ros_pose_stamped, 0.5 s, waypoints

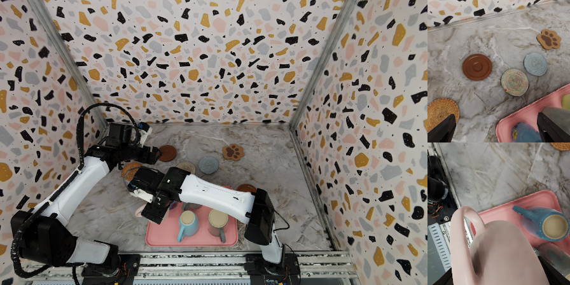R 148 129 191, 9 37 -92, 94 -33 -4, 79. L 373 187 227, 60 -35 -72, -39 -91 12, 91. Camera -137 -56 886, 65 -2 -76, -1 -100 2
right_pose: {position: {x: 0.1482, y: 0.1292, z: 0.1907}, orientation: {x: -0.802, y: -0.564, z: -0.147, w: 0.128}}
right_gripper: {position: 0.0790}
left_pose: {position: {x: 0.3730, y: 0.1872, z: 0.2266}, orientation: {x: 0.912, y: -0.164, z: 0.353, w: 0.128}}
left_gripper: {position: 0.0911}

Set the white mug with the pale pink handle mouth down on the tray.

right_pose: {position: {x: 0.1358, y: 0.1258, z: 0.1779}, orientation: {x: -0.791, y: -0.603, z: -0.081, w: 0.065}}
right_gripper: {position: 0.0386}
left_pose: {position: {x: 0.3753, y: 0.1997, z: 0.2076}, orientation: {x: 0.931, y: -0.207, z: 0.294, w: 0.065}}
left_gripper: {position: 0.0922}
